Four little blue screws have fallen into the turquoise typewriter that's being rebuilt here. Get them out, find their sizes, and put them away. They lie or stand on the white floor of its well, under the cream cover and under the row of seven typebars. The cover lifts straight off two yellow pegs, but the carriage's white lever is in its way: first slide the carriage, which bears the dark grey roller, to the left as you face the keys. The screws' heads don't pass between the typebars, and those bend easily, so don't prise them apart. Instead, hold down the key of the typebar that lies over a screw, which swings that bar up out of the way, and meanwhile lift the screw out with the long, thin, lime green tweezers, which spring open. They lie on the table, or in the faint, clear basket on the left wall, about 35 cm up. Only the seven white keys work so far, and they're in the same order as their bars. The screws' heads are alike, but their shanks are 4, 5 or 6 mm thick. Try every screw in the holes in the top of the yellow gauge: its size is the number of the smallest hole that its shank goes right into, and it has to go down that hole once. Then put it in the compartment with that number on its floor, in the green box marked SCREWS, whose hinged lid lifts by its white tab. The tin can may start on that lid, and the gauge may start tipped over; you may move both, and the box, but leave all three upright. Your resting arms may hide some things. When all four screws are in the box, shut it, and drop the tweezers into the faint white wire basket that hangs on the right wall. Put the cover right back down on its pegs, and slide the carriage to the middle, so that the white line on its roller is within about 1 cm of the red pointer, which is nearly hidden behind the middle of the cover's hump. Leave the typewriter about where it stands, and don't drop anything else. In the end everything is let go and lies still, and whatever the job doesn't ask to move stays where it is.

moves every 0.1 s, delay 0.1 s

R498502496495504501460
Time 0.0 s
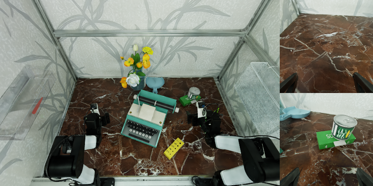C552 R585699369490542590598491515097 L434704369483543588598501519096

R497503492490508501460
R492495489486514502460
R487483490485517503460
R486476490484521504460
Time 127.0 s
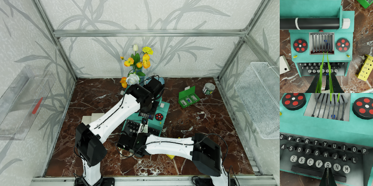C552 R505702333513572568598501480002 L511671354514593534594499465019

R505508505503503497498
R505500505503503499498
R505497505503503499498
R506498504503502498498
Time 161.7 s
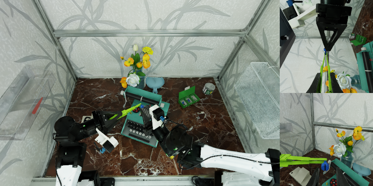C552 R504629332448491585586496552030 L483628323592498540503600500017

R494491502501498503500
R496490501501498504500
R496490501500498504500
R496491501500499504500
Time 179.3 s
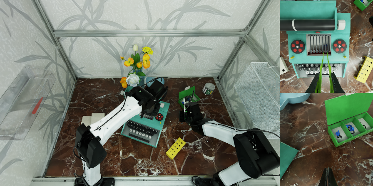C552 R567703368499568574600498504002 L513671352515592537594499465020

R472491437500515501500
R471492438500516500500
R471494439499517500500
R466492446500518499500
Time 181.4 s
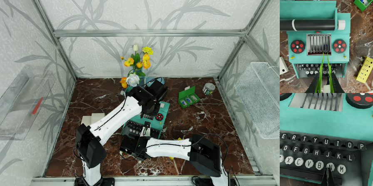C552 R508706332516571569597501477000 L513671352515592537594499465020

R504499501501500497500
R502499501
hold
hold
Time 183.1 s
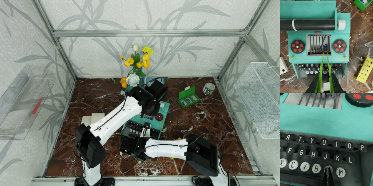C552 R509709332518569570597498477000 L513671352515592537594499465020

R501509499
R501507499
R501506499
R501506499
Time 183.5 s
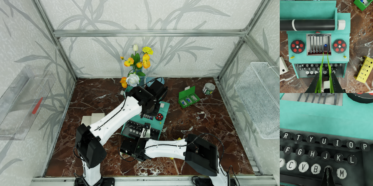C552 R509710332518569570597498477000 L513671352515592537594499465020

R501506499
R501506499
R501505498
R501505498
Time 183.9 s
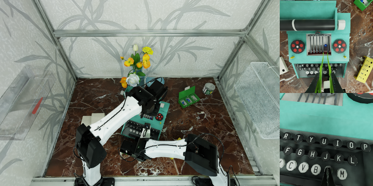C552 R509710333518569571597499477000 L513671352515592537594499465020

R501505497
R501505497
R501505497
R501505498
R501505497
R500505497
R500505497
R500505497 L501503501
R500505497 L502506503
R500505497 L503512505500501499500
R500505497 L503519507
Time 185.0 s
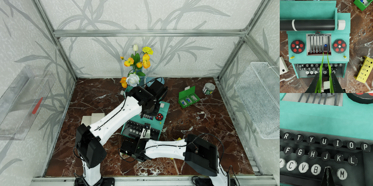C552 R509710333517568571597499477000 L513671353515591538594499465020

R500505497 L503524507
R501505498 L504523506
R500505497 L505519506
R500505497 L505517505499501499500
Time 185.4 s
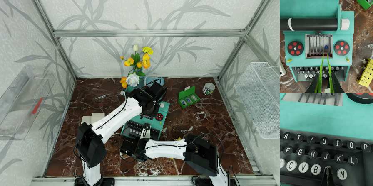C552 R509710333517568571597499477000 L513677354515592537594499465020

R500505497 L504514504
R501505497 L503512502
R500505497 L502510501
R500504497 L501508500
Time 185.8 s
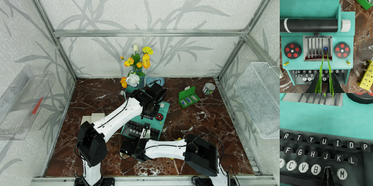C552 R509710333517568571597499477000 L514679355516592537594498465020

R500504497 L501507500
R500504497 L501507499
R500504497 L501507499
R500504497 L501506499
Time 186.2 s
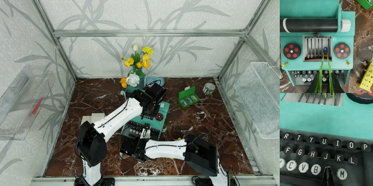C552 R509710333517568571597499477000 L514680355516592537594498465020

R500504497 L501504500
R500504497 L501502500
R500504497
R501504497
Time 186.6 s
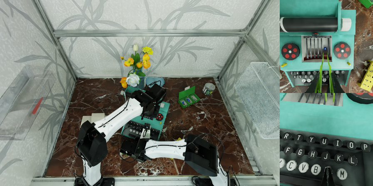C552 R509710333517568571597499477000 L514681355516592536593498464020

R500504498
R501504498
R500504497
R500504497 L500502500
R500504498 L500503501
R501504498 L500505502
R500504498 L501506504
R500504498 L501508504
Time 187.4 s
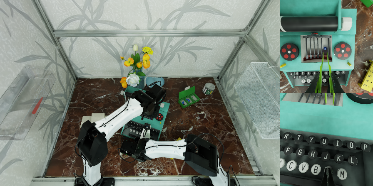C552 R509710333517568571597499477000 L514682355516592536593498464020

R500504498 L501509505
R500504498 L501509505
R500504497 L501509506
R500504498 L502509505
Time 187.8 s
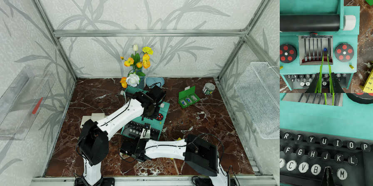C552 R509710333517568571597499477000 L515685356515592535593498464020

R500504498 L502509505
R500504498 L502508505
R500504497 L502508505
R500503498 L501505504
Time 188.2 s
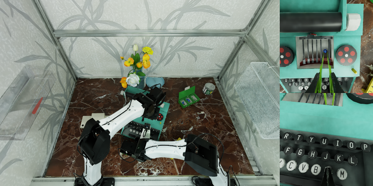C552 R509710333517568571597499477000 L515689357515592535593498464020

R500504498 L500504503
R501504498 L500501503
R500504497 L500500502
R500504497 L500498502
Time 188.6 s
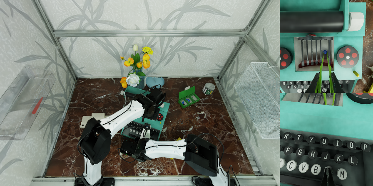C552 R509710333517568571597499477000 L515691357515592536593498464020

R500504498 L500499502
R501504498
R500504498
R500504498
R500503498
R500504498
R500504497
R500504497
R500503498
R501504498
R501504498 L500499500500500500494
R500504497 L500499500500500500494
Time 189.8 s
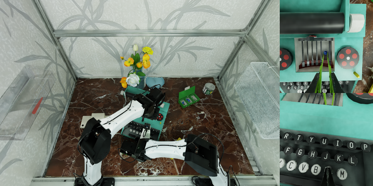C552 R509710333517568571597499477000 L515691358516592536593498464019

R500504497
R500504498
R501504498
R501504498 L500499500500500500506
R500504497
R500504498
R500504498
R500503498
R500504497
R500504497
R500504498
R501503498
R501504498
R500504498
R500504498
R500504497
R500504497 L500498500
R500503498 L499496500501500501500
R501504498 L499492500
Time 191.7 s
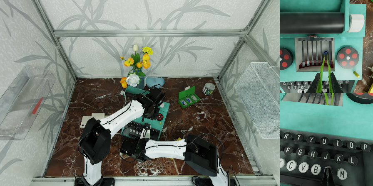C552 R509710333517568571597499477000 L515690358516592536593498464018

R500504498 L499490499501500502500
R500504497 L499486499
R500504498 L499485499
R500504498 L498486498
